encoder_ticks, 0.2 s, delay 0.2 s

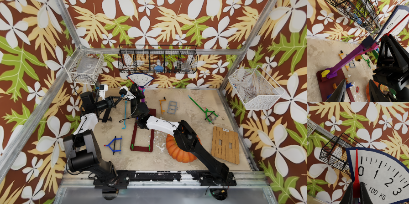R joints 59 147 124 55 48 -60, 450 181 336, 94 9 34, -11 -84 53, 11. L joints 20 88 57 8 71 -23, 402 278 268, 60 -79 -15, -49 -50 71, 36. Camera -118 66 881, 63 0 -78, 0 -100 0
2715,3720,3462,2678,2595,1366,11,2273,3046,2695,2133,2853,1781,36

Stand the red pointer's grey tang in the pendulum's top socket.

2714,3721,3457,2685,2603,1363,0,2273,3046,2695,2133,2853,1781,37
